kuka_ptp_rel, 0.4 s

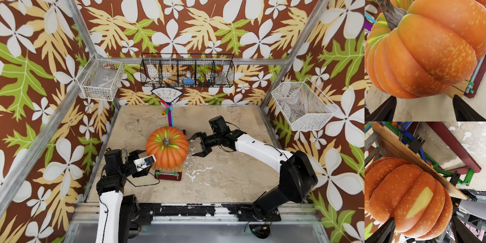R joints 35 91 64 -22 -42 105, 268 17 188, 1 82 -57, -81 -33 -49, 75. L joints 13 33 30 -42 39 73, 208 241 178, 66 -50 -56, -75 -39 -54, 75. Camera -118 66 881, 63 0 -78, 0 -100 0

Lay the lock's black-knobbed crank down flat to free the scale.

R: PTP_REL {A1 -1.48, A2 -0.61, A3 -0.06, A4 -1.61, A5 -0.98, A6 -1.36}
R: GRIP(75.4)
L: PTP_REL {A1 5.48, A2 1.45, A3 1.06, A4 -2.87, A5 3.61, A6 5.30}
L: GRIP(75.1)
